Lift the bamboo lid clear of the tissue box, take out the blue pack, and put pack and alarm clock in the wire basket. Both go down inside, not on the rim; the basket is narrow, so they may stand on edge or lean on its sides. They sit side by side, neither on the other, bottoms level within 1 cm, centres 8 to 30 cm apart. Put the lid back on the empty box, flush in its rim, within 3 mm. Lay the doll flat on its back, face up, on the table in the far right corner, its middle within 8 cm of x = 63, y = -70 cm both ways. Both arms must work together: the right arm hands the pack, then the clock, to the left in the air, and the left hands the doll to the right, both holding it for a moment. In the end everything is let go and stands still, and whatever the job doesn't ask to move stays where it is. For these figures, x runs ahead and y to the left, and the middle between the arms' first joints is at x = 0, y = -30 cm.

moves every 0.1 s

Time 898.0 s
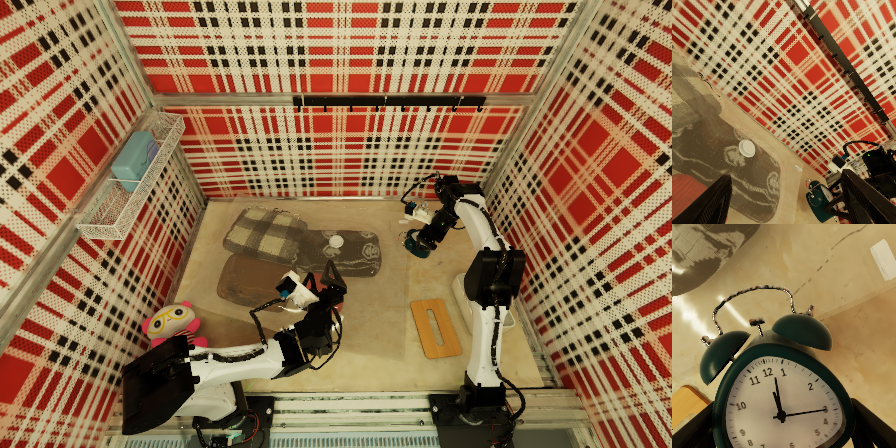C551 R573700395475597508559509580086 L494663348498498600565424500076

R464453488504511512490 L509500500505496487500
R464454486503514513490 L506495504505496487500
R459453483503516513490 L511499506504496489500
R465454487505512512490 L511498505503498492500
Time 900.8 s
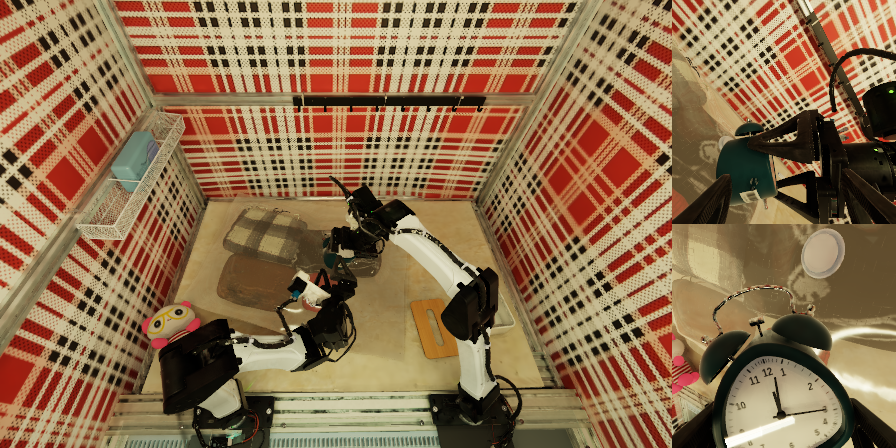C551 R505681371454587516589545507086 L499663352494494600553415499076

R487446504512505512490
R487447504512504512490
R488450504511503512490
R488451504511503512490
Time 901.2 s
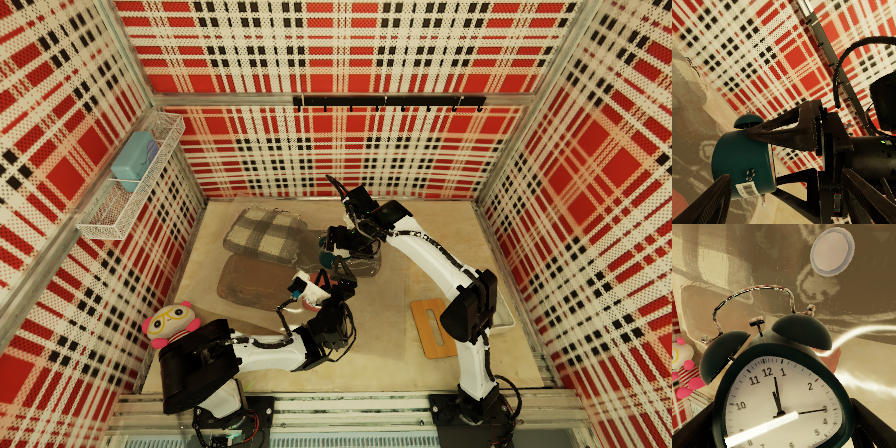C551 R502679370453587518588547504086 L499663352494494600553415499076

R490452505511502512490
R492454505511501511490
R495455506511501510490
R496455507512500510490
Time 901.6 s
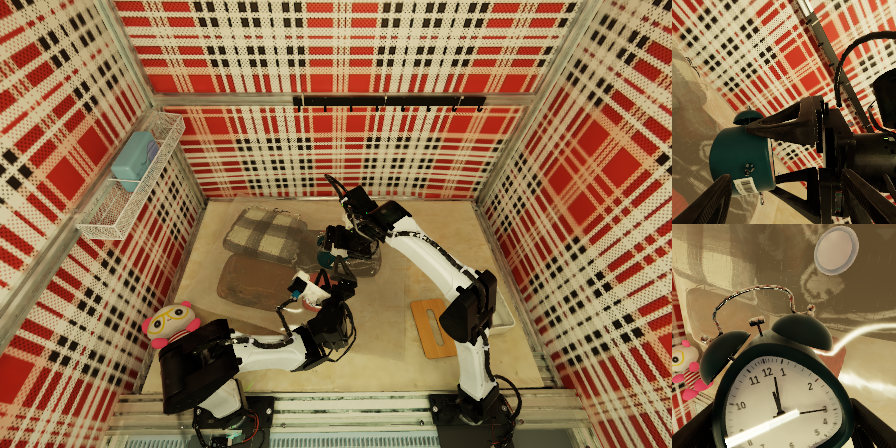C551 R501678370453586519588548502086 L499663352494494600553415499076

R496455507512500510490
R496456506512499510490
R496458505511499509490
R498463503509499508490
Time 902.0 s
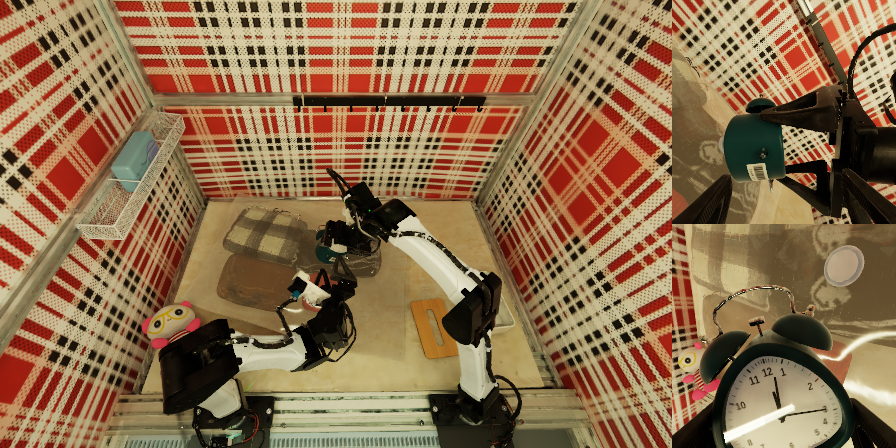C551 R500671371449582525585552505086 L499663352494494600553415499076

R499476502506499505490
R499492500502499502490
R500505500
R500509500
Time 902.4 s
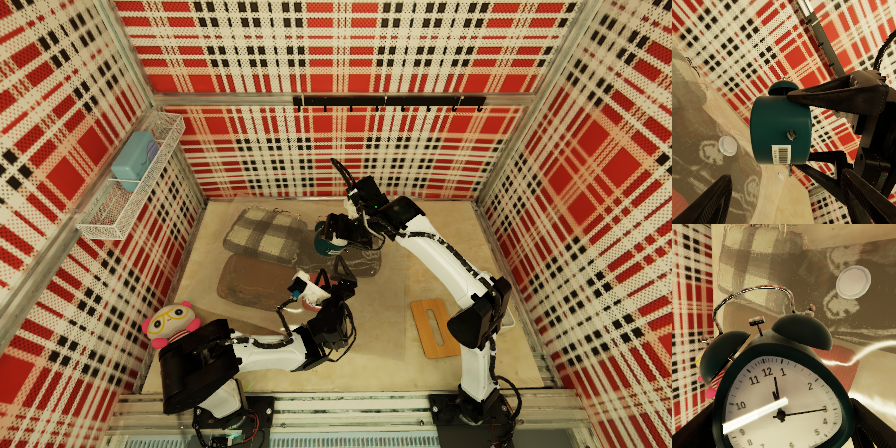C551 R499664371445578529583555508086 L499663352494494600553415499076

R500509500
R499509500
R499509500
R500509500
R500509500
R500509500
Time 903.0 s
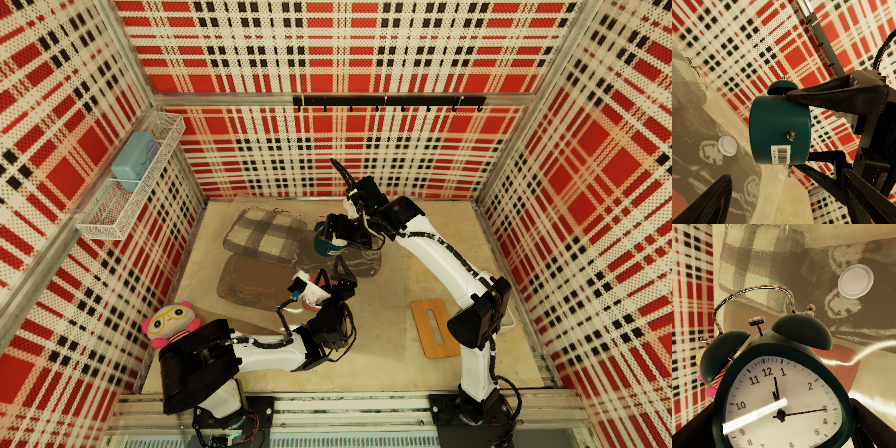C551 R499665371445578529583555509086 L499663352494494600553415499076

R500508500
R500506500
R501504499
R501502499
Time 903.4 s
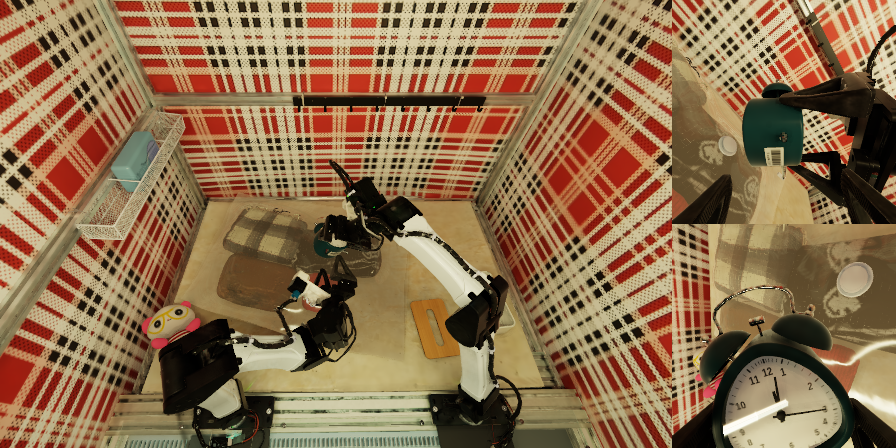C551 R499667372445579528583555508086 L499663352494494600553415499076

R501501499
hold
hold
L498501507
L497501515500499501500
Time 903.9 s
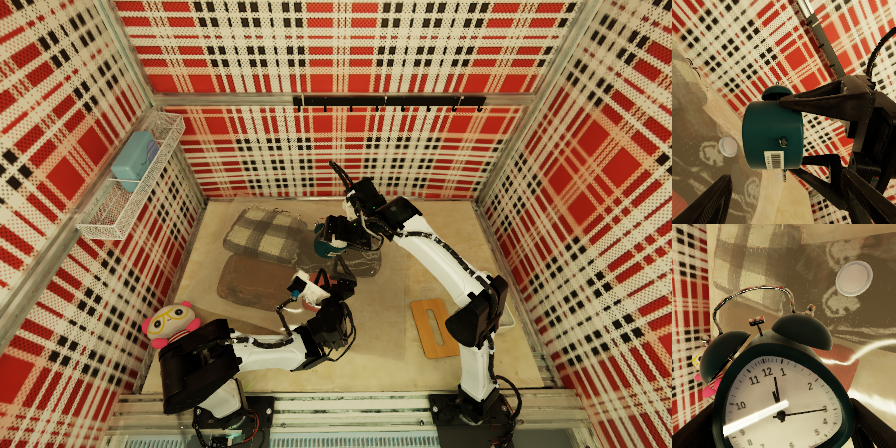C551 R499667371446579527583555508086 L498663353492494600553415499076

L496501526
L498502532500501502500
L498503535499503503500
L500504536498504503500
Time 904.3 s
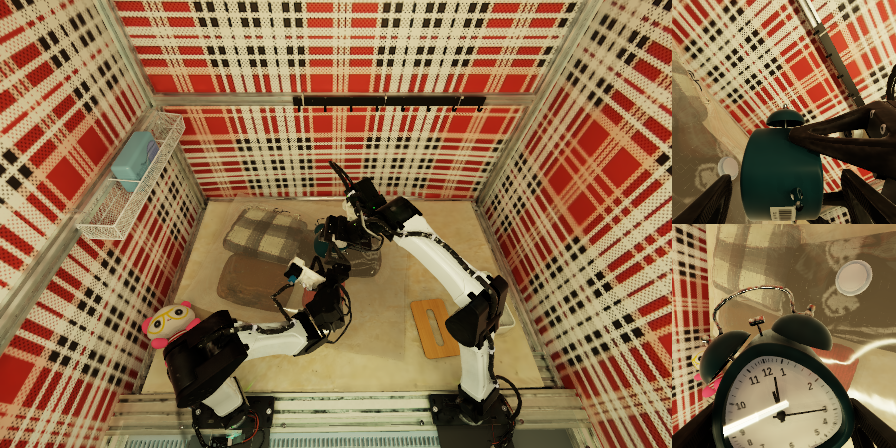C551 R499667371446579527584554508086 L494663364488494599554416501076

L503504531498504503500
L505505525498505503500
R501500498 L504504515499504502500
R501500498 L503502508499503500500
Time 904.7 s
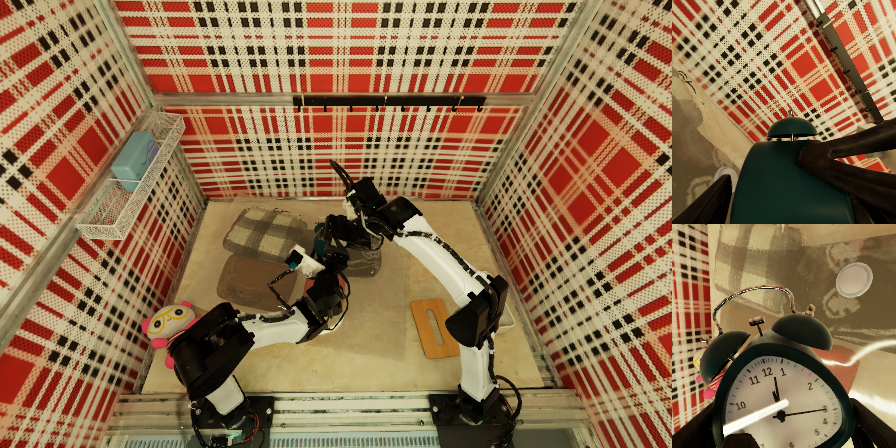C551 R499667372445579528583555507086 L495664371490495599557418501076

R502500498 L503501503500502500492
R502500498 L503500502500501499492
L502500502500501499484
L501500501500501499484
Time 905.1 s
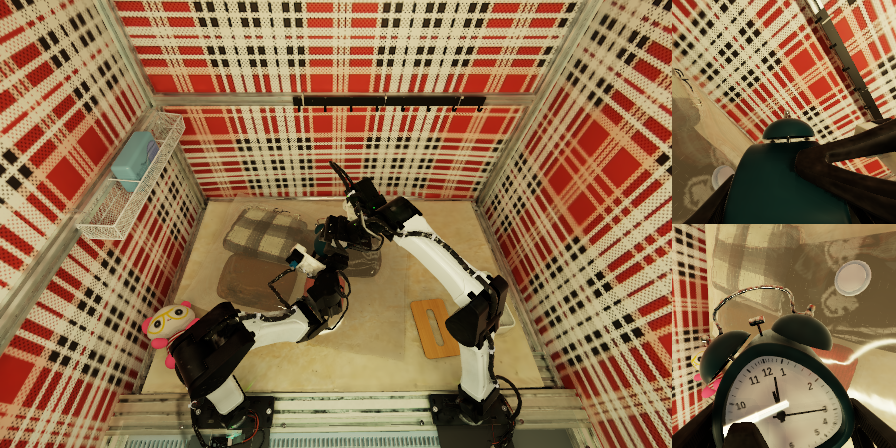C551 R499667371446580527584554507086 L495664372492495600557418501061

L500500501500500499484
R500498500 L500500500500500500484
R500498500 L500500500500500500492
R500498500 L500500501500500500492
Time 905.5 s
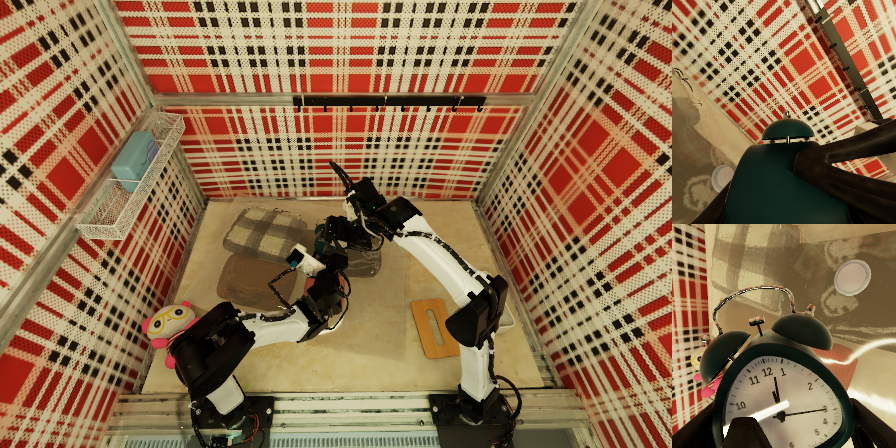C551 R499667371446580527584554507086 L495664372492495600557418501058

R500498500 L500500500500500500492
R500498500
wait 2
R500498500500500501514
R500498500500500501507
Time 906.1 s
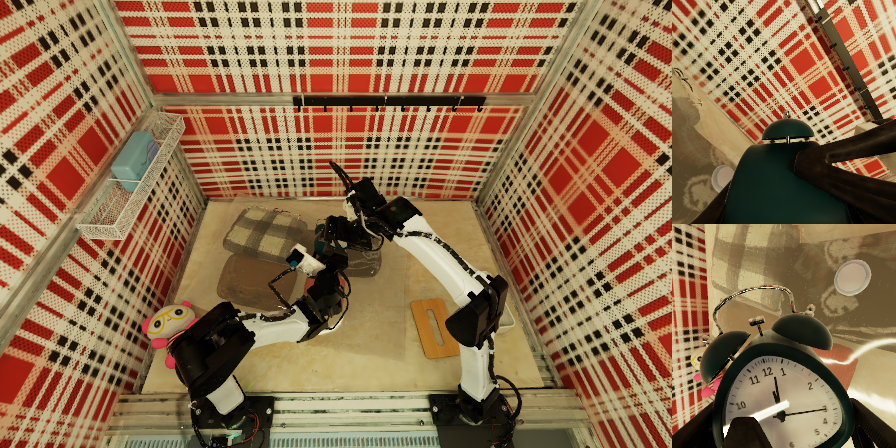C551 R499667371446580527584554507089 L495665372492496600557418501058

R500498500500500501506
L500497499
L501496499
L501496499
L501496499
L501496499
R507489500 L501496499
R514479500 L501496499
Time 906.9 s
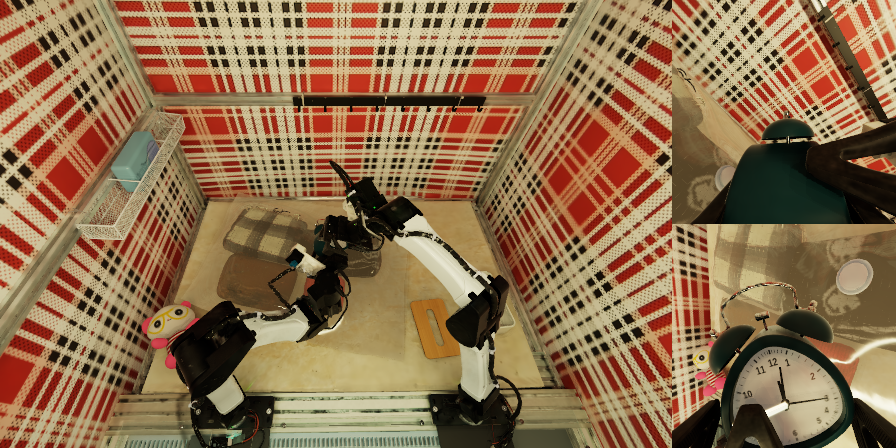C551 R499666371445579527583555508091 L495665372491496600557418502058

R527474497501500498493 L501497499
R537473493501500496493 L501497499
R531486491499500495495 L501497499
R532500485499499493487 L492491498500501502490
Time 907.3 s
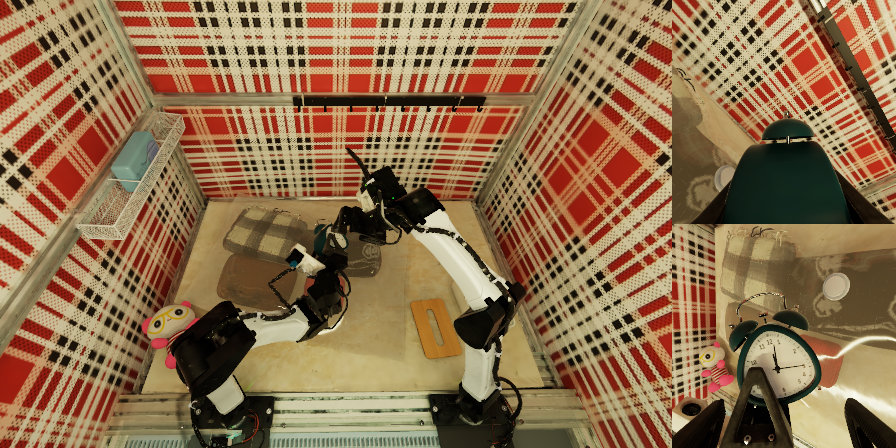C551 R508657370445578530583555508082 L495665372491496600557418501058

R534511482499499491492 L483484497500501505490
R536517482499499490493 L479481496500501506490
R537518486501500490485 L470480495499500509490
R537522488502500489492 L468484495497500512490
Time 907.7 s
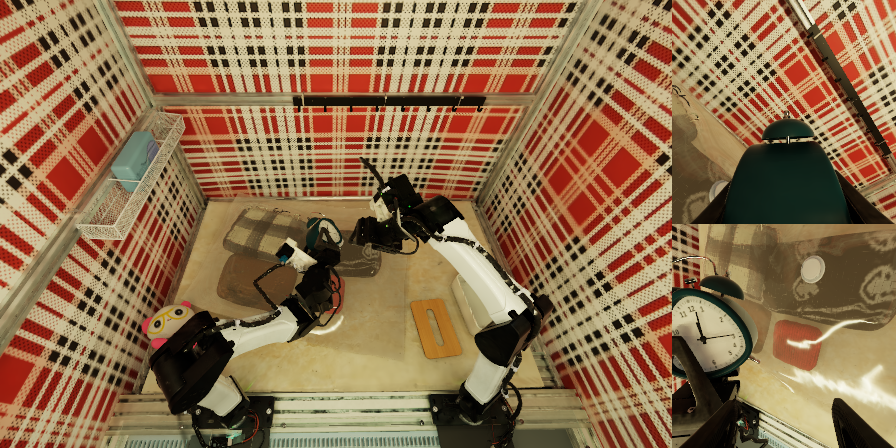C551 R519660363450582528586550509065 L489656371492493599559419499058

R538528487502501488493 L466487495495501515490
R529521493503501490500 L474494496495501513490
R529519494504501490492 L475495496495502514490
R530520494504500490487 L474496496494503516490
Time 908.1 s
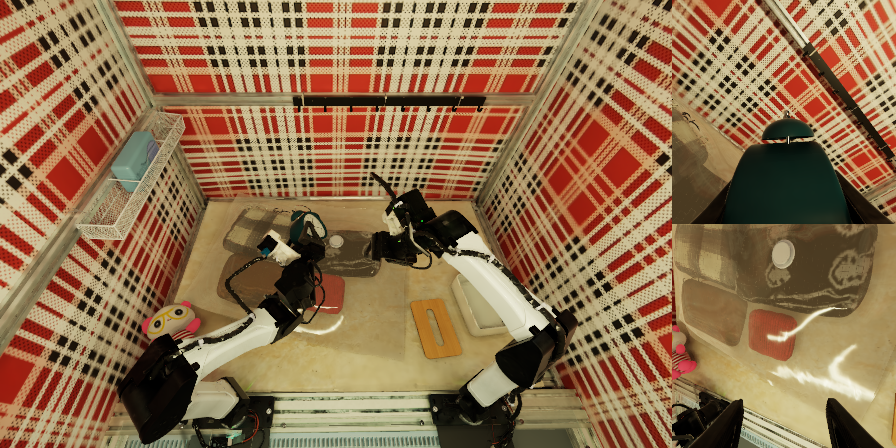C551 R528665357456585529590543509055 L479648370493492599565424499058

R537525490503501489489 L468492495494502518490
R530520494503501490495 L474493495495502515490
R530519493503500490487 L475492495495502514490
R531521492503500490492 L476493497494503515490
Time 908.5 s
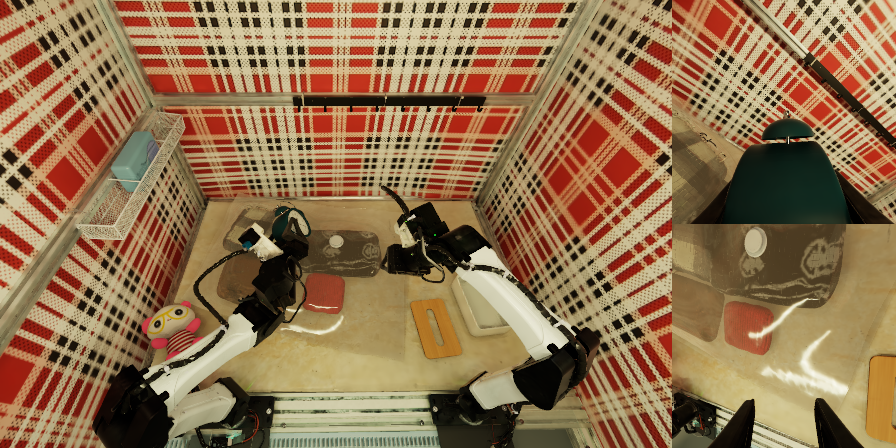C551 R537671352462587532593536510040 L469643369494494600574432500058

R538526488502501488493 L470487497494503516490
R531521492502501490500 L476484496496502512490
R530519492502500489492 L477478495498503512490
R532522491502500489487 L476478495498504513490
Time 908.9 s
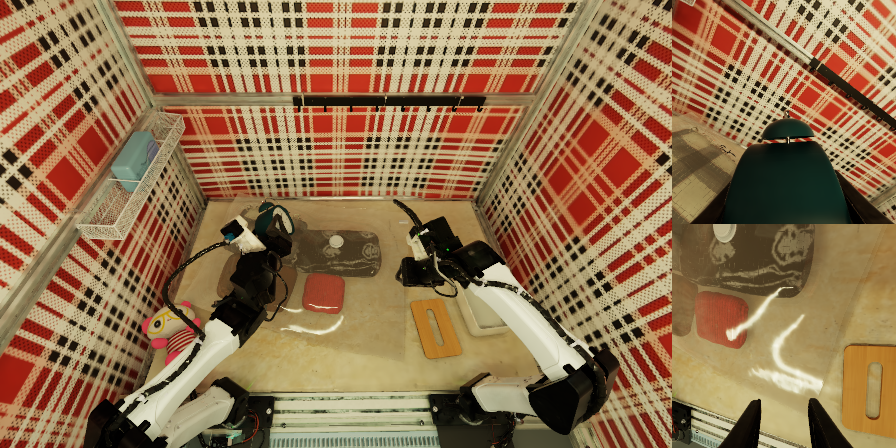C551 R547676347468589534595530511030 L460638368495496600581441502058

R538526487502500487489 L469477496497503514490
R531521490501500489500 L477479495498503511490
R531519491502500489487 L480477494498504511490
R533521490501500489492 L479478495497505512490
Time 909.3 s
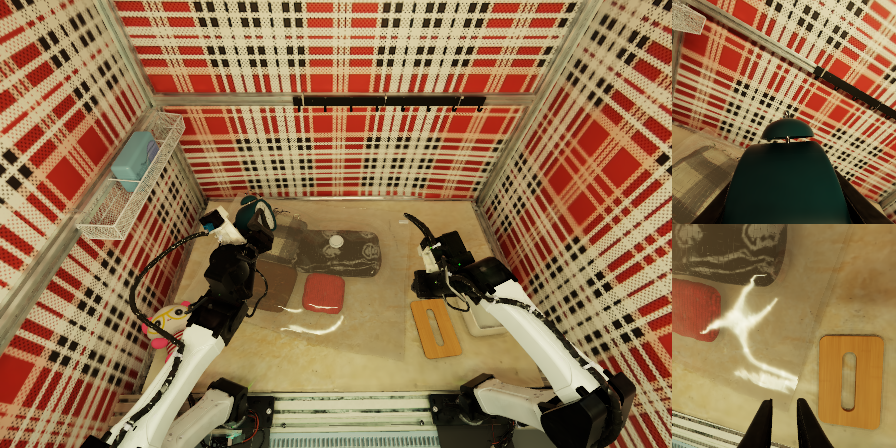C551 R556681343475590537597522511014 L450632367496498600587450502058

R539527485501501487493 L470475495497503513490
R531521489500500489500 L477478494499503510490
R529521490500500489495 L480476492499505510490
R530523490500500489492 L480476493499506511490
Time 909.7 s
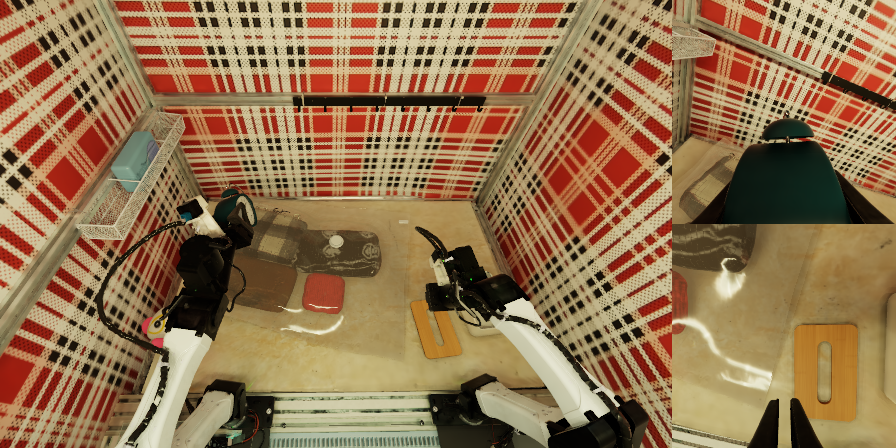C551 R566687338482590539598515511004 L440625366497500600591459503058

R535529486500500488493 L472472493499504513490
R528523489499500490500 L481476494500504511490
R523524493499499491500 L483479496499506511490
R519529495499499492500 L480483499497506511490
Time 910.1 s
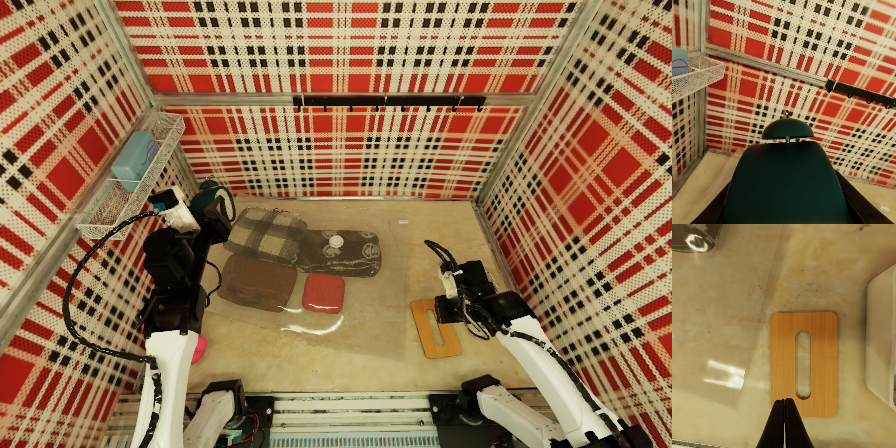C551 R573694334488591540599509511000 L430617363498499600595469502058

R520536492499500492500 L470480499497505512490
R516528494499500494500 L479483499498505510490
R511525500500500495500 L482483499499506511490
R507527504500500496500 L480483499499507511490
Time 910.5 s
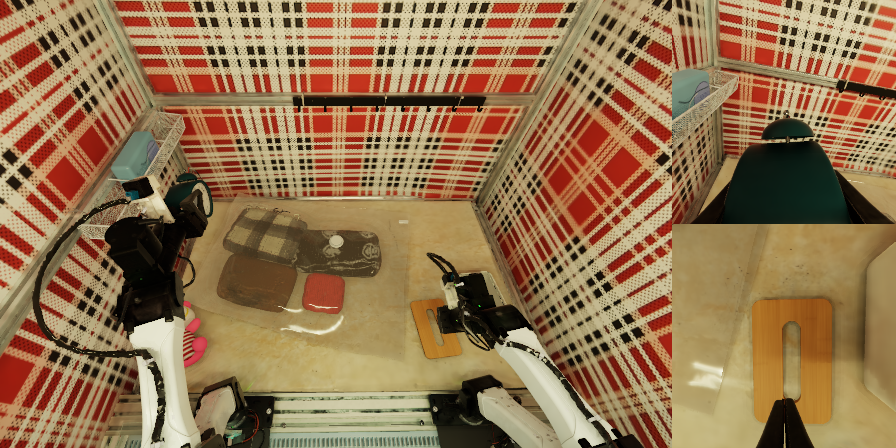C551 R577703331490591540599506511000 L420612363499501600598478501058

R506534503499500496500 L469480500499505513490
R506527502498500496500 L476484500499504510490
R505519505499501497500 L479486501499505511490
R504514507500501497500 L479487501499506510490
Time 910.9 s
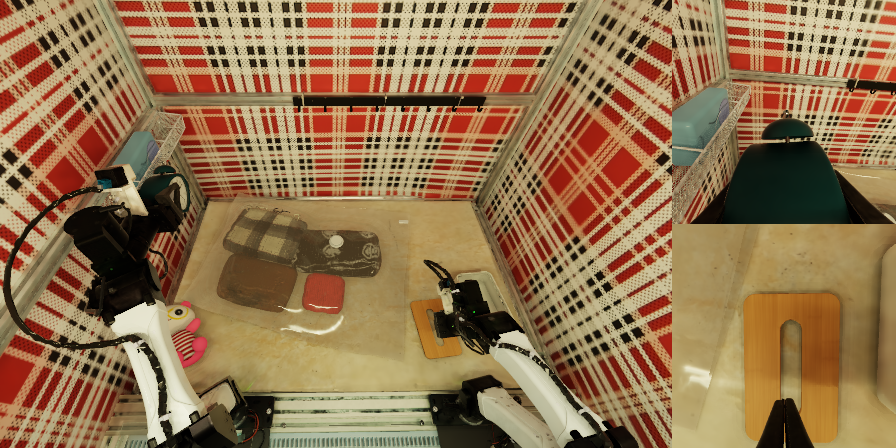C551 R577710332490591541599505512000 L410607363500502600599488500058

R505516505498501497500 L472486501499504510490
R505516502497501497500 L474488501499503509490
R505513501497501497500 L486493501499504507490
R505510500497501497500 L490494500500504506490
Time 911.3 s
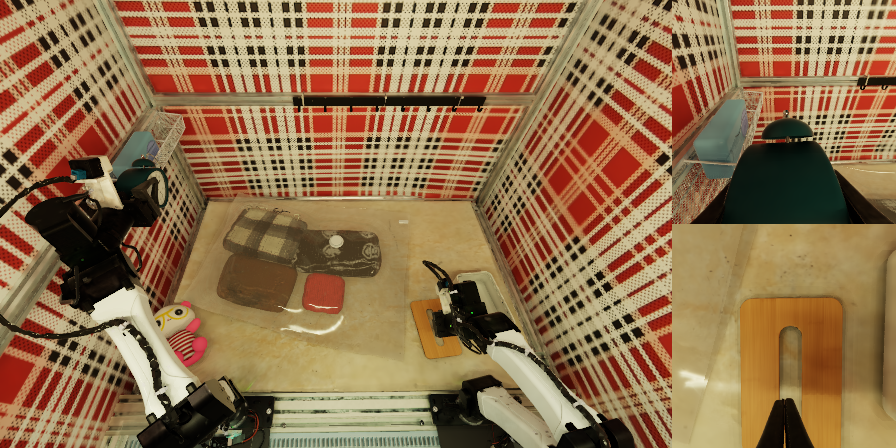C551 R577713333490590542599505512000 L401603363501503600600495499058

R505508499497501497500 L491495500500503505490
R505508498496501497500 L488494500500502505490
R505508497496501497500 L488495500499501504490
R505508496496501496500 L489496500499500504490
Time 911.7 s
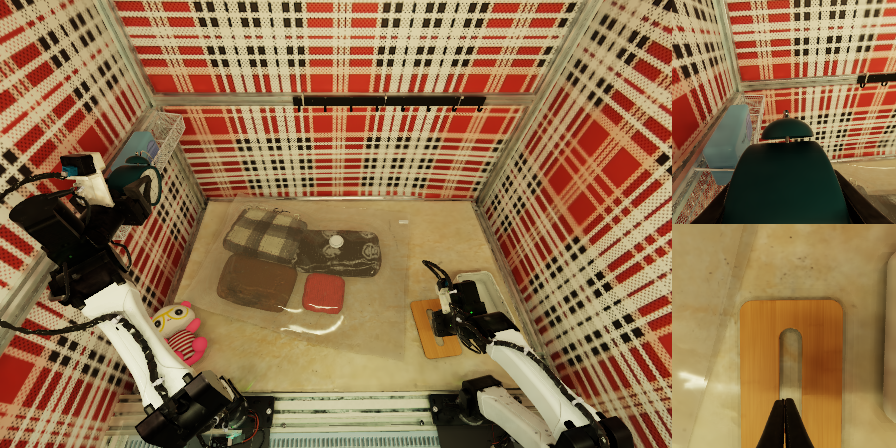C551 R577713334491590542599505512000 L398601363503503600600500497058

R505507497496501497500 L489497500499500503490
R504505498497501498500 L489497500499500503490
R502503498 L488498501
R501501498 L491499501
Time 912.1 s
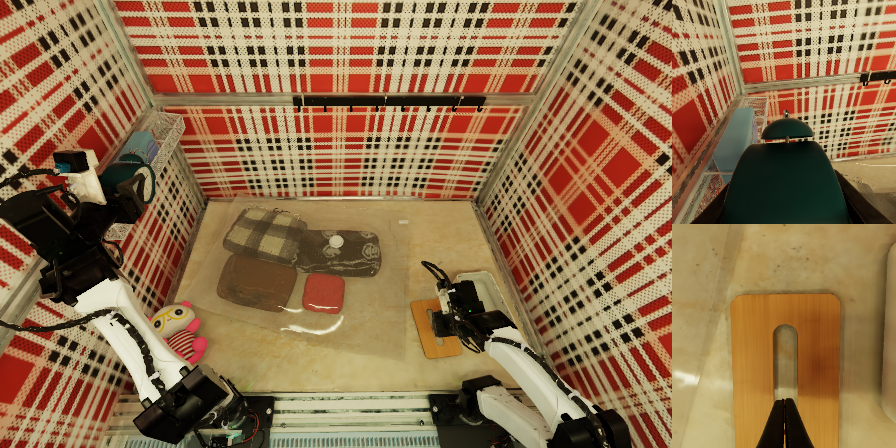C551 R578715333493592539599503511000 L396600364504503600600503496058

L494501500
L495501500
L496500500
L495500500
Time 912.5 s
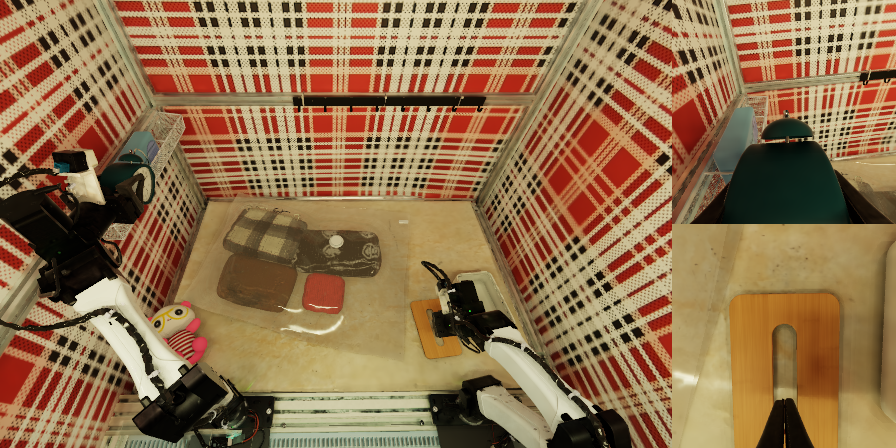C551 R578715333493592539599503511000 L395600364504504600600503496058

L495500500
L496500500
L497501500
hold
